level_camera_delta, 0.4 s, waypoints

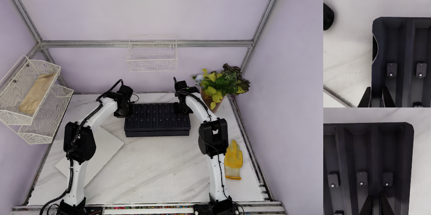R 121 807 614, 0 97 26, 100 -1 3, 12. L -200 809 603, -2 94 34, 100 1 3, 11. Camera 905, 0 77 63, 100 0 0

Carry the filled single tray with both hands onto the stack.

R498502502501500501488 L500499501501502499489
